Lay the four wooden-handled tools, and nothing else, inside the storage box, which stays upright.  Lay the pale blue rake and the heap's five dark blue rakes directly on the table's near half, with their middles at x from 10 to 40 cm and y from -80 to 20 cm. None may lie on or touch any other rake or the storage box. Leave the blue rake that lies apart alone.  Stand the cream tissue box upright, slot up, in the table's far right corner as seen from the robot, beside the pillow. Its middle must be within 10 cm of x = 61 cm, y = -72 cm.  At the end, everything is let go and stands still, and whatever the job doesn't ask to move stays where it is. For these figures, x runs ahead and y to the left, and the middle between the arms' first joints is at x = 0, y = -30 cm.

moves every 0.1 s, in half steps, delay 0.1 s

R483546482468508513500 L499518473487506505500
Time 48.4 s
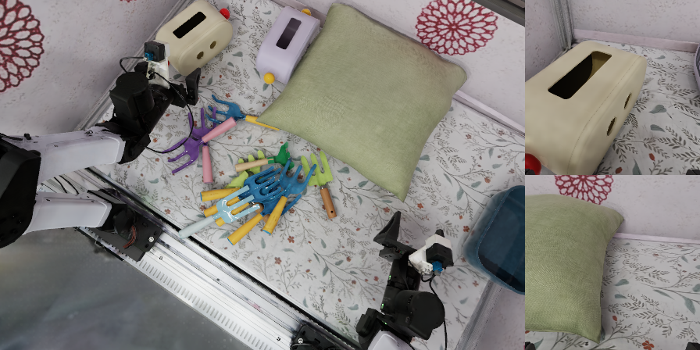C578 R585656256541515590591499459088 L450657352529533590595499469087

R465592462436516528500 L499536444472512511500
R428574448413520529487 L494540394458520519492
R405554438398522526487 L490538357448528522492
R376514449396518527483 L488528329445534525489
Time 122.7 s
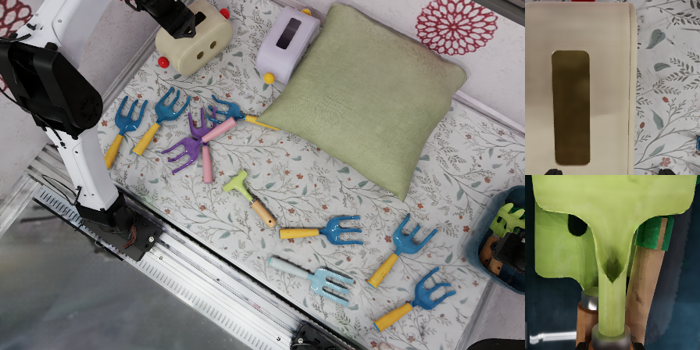C578 R646681241520597513585490448023 L452652374523595522569500428055

R496502509
R495502507
R496502505
hold
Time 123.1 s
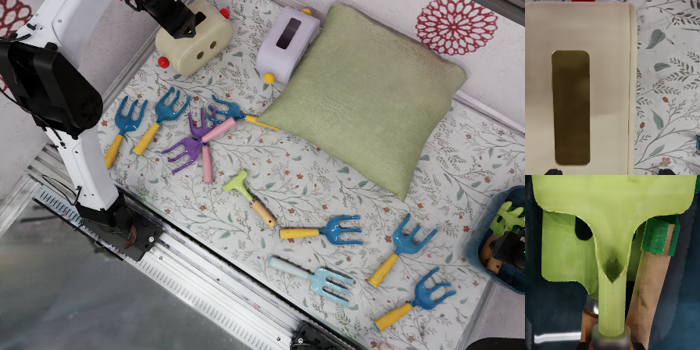C578 R646681242520597514586490450023 L452652374523595522569500428055

hold
hold
hold
R500502500500500500516
R500502500500500500516
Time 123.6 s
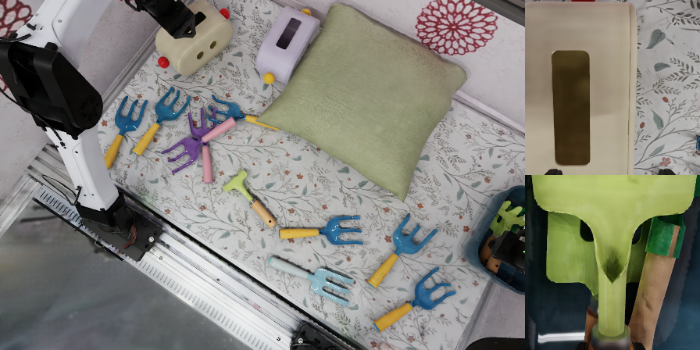C578 R645681242519597514586490450023 L452652374523595522569500428055

R502502499500500500514
hold
R485484490496500505500
R473464480493500508500
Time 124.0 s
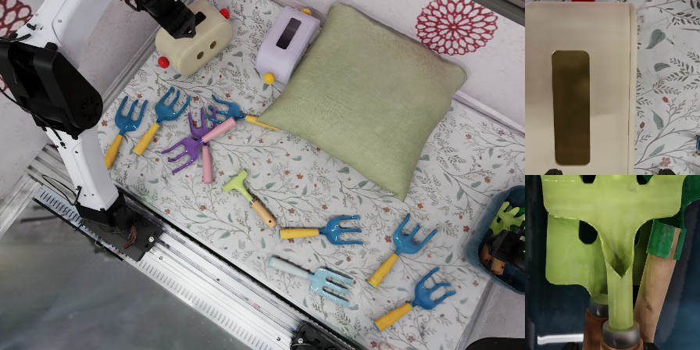C578 R646681243520597515586490450037 L452652374523595522569500428055

R466420475495500507500
R466374475
R445344487504492495500
R424332498509484488500
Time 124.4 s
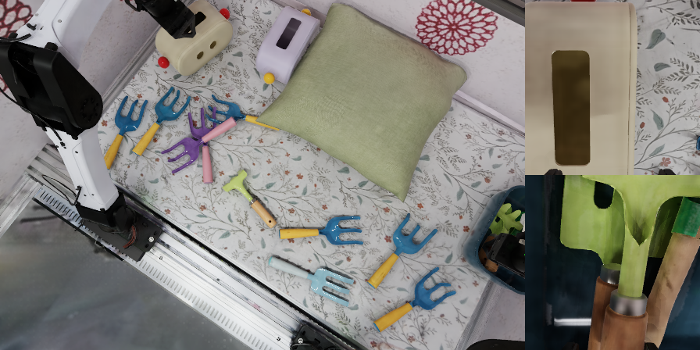C578 R641674240514598512587493451037 L452652374523595522569500428055

R380372511513472486500
R346424523510462490500
R325468523507456496500
R331480524507456496500
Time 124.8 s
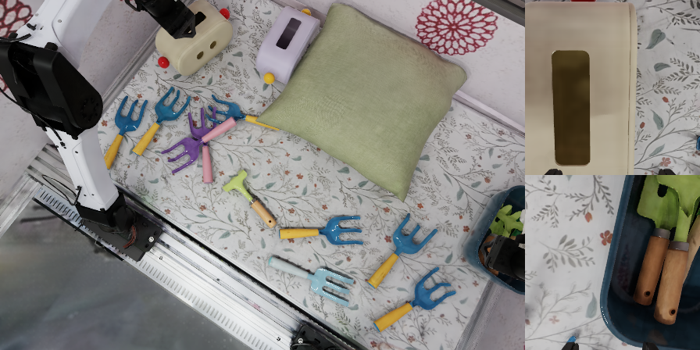C578 R622660241516597518593491463037 L452652374523595522569500428055

R340476524510456492500
R342470523511458492500
R342468525511458492500
R342472523512460493500
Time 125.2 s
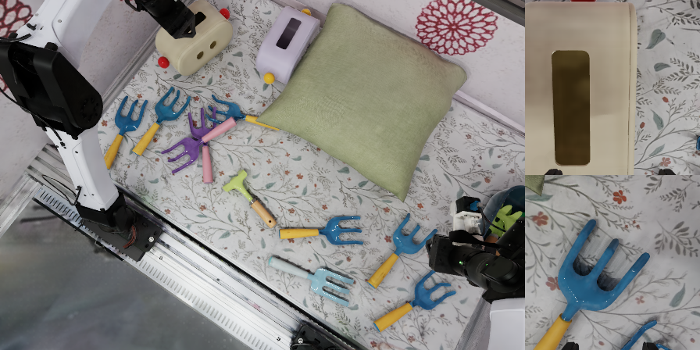C578 R589659245510597523599492492037 L452652374523595522569500428055

R342476523512462493500
R342480520511466494500
R343480522511468496500
R348480522511472494500
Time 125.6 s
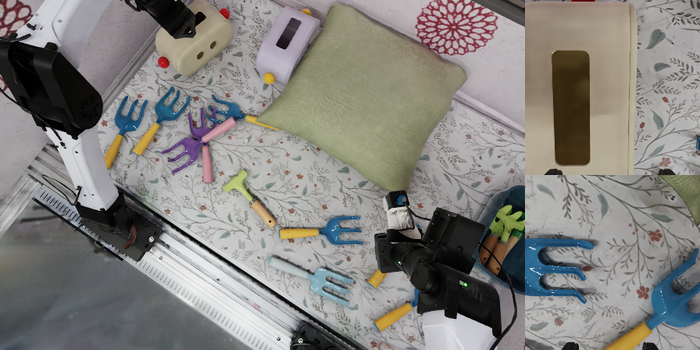C578 R560658249503596528597491520037 L452652374523595522569500428055

R350482521511474496505
R352482522513476495505
R352482522514476497500
R351482524514476497500
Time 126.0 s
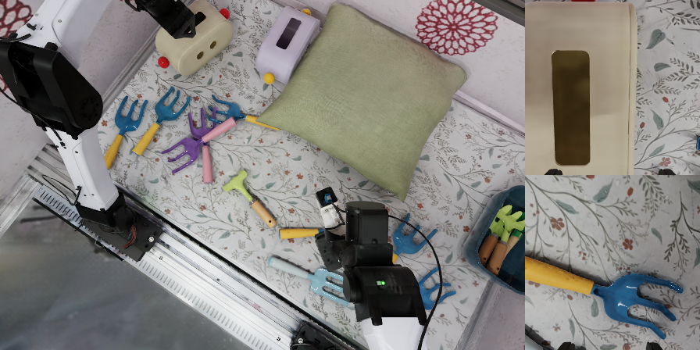C578 R535658252497595530591490541041 L452652374523595522569500428055

R350482530512476498500
R348478540513476499500
R369484551518482504500
R392496557521488505500
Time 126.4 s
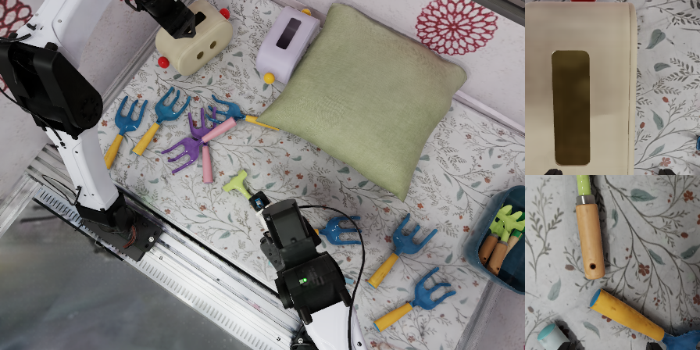C578 R505660254490595530577488562041 L452652374523595522569500428055

R442518548514498501500
R477532542509506500500
R496514534509508500500
R503498526510508501500
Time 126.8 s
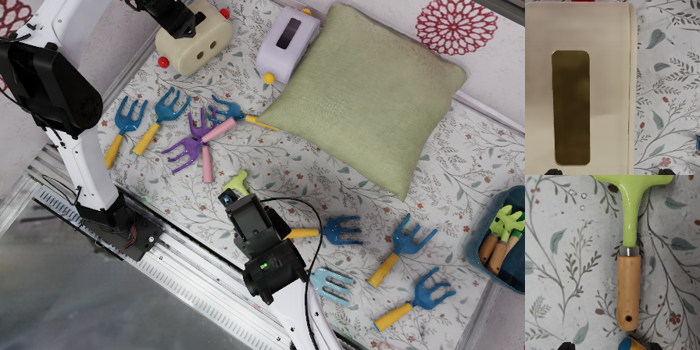C578 R497666257489595530574488566041 L452652374523595522569500428055

R508488519509508500500
R509488513509508500500
R511490512506508499500
R510490510506508499500
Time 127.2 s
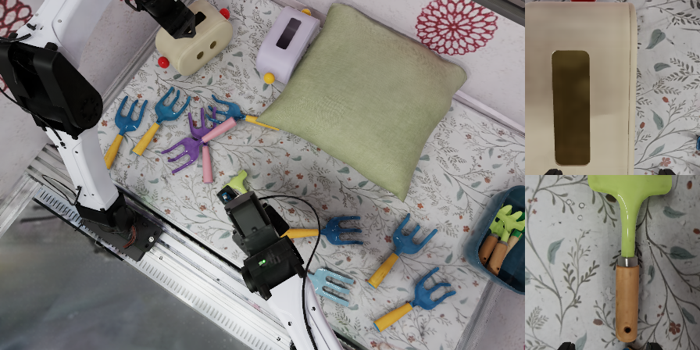C578 R496666258488594531575488565041 L452652374523595522569500428055

R510488510506508499500
R507490508504506500500
R503490505
R501490502
